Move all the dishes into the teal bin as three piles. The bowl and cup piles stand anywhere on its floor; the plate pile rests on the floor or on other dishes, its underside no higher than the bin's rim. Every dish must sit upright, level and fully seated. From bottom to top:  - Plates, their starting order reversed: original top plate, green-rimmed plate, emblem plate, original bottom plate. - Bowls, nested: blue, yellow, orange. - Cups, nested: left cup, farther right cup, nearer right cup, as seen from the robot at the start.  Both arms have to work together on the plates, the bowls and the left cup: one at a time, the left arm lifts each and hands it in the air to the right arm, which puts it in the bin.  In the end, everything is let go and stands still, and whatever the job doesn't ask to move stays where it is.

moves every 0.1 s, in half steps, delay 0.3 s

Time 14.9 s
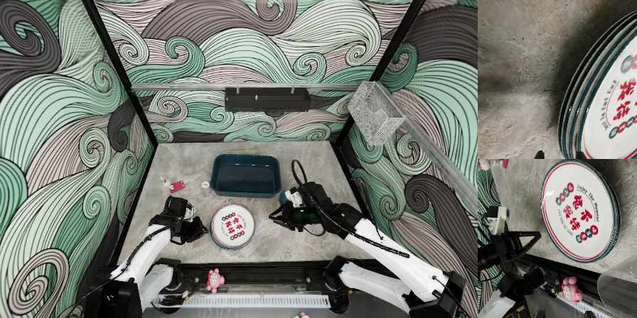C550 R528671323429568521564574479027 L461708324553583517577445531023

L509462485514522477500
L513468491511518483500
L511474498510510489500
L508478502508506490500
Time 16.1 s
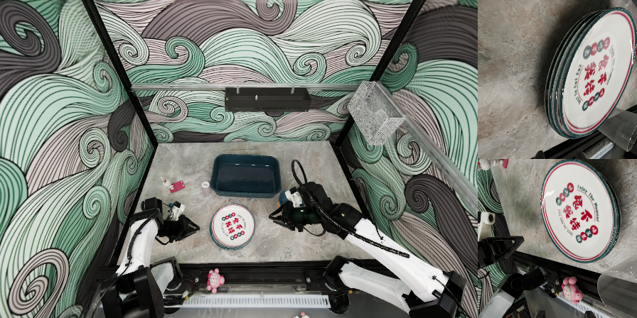C550 R528671323429568521564574479027 L455699323568570521567429522023

hold
L508512502497500507514
L517522503495500510514
L530542506493498522508
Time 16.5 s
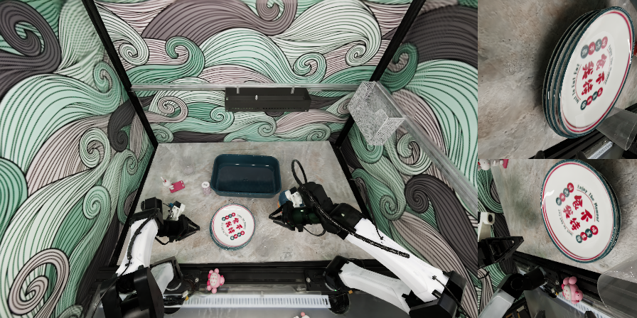C550 R528671323429568521564574479027 L455699323569570521566428522023

L534564509491494530500
L535576513490490535500
L528576525491482537500
L515564533496480531500
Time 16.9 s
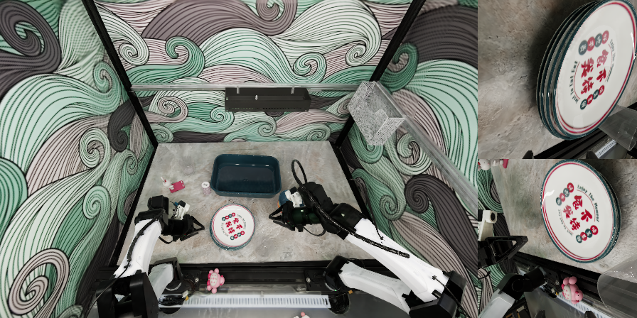C550 R528671323429568521564574479027 L460701322567572516570431519037

L506554534501478523500
L497542533505478516500
L499536524507484510500
L498526518505488508500
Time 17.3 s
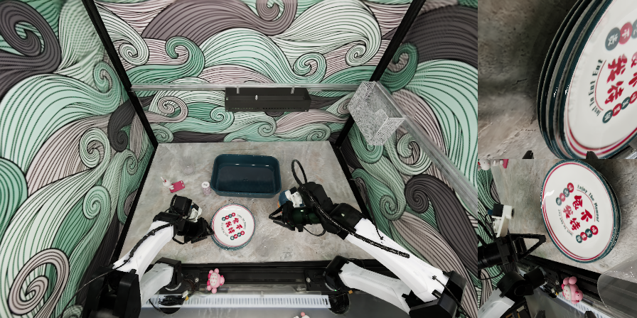C550 R528671323429568521564574479027 L467710322557582508579443521037

L495520515504490507500
L488516508504492507500
L484514501503494505500
L478514495502494506500
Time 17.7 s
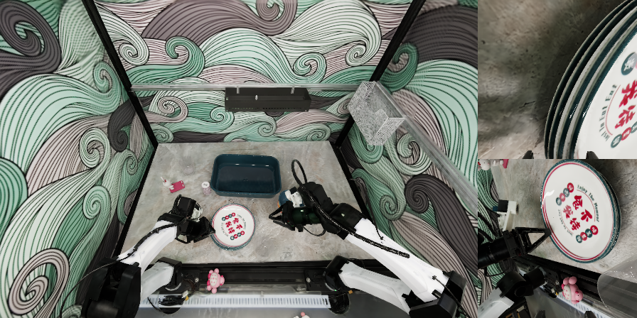C550 R528671323429568521564574479027 L468713324554584512580445525037

L477512494503496505500
L475512490503498505500
L476514485502498506500
L483514485
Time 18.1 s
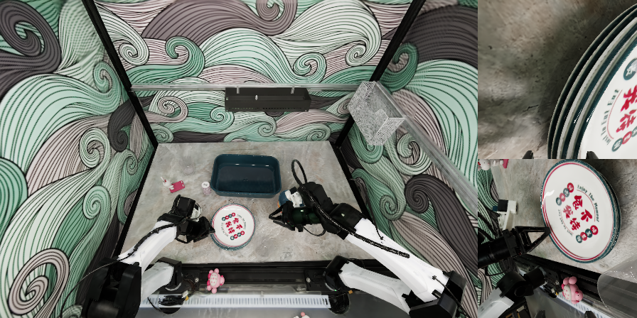C550 R528671323429568521564574479027 L467714325553584513580445526037

L490512488
L496508493
L498504497
L502500499
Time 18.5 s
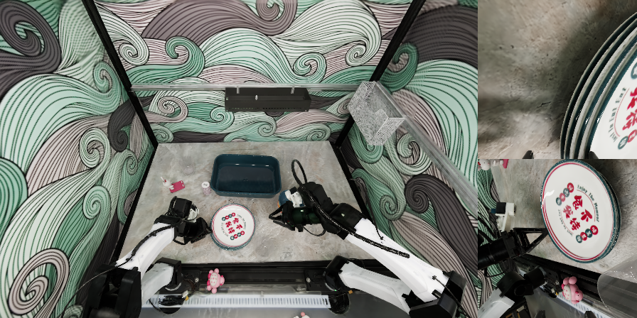C550 R528671323429568521564574479027 L464714324552584515580446527037

L504494502
L503490505502498503486
L504486509502498503486
L502490511502496503492
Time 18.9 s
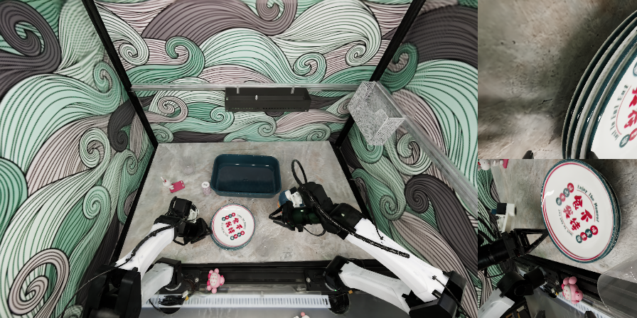C550 R528671323429568521564574479027 L464714323552584514580446527037

L501494509502496503500
L499500506502496503500
L496500505503496505500
L496500505503496505500
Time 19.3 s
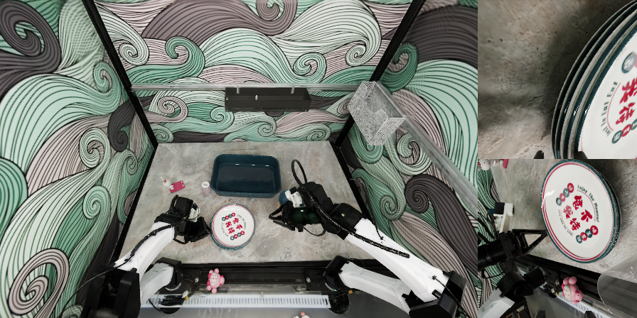C550 R528671323429568521564574479027 L465712324553584513580446526023

L497500507503496505500
L497500507502496503500
L497500507
L497500507
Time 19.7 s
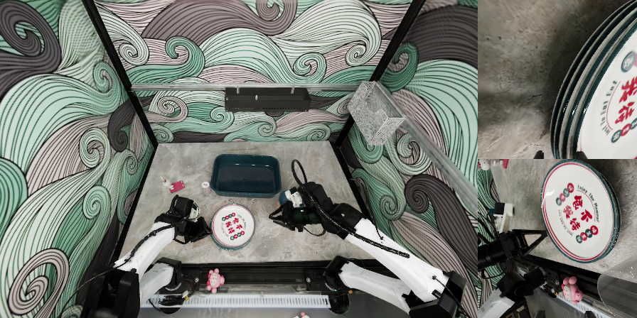C550 R528671323429568521564574479027 L466712323552584513580446526023

L499500506
L501498504
L501498504
hold
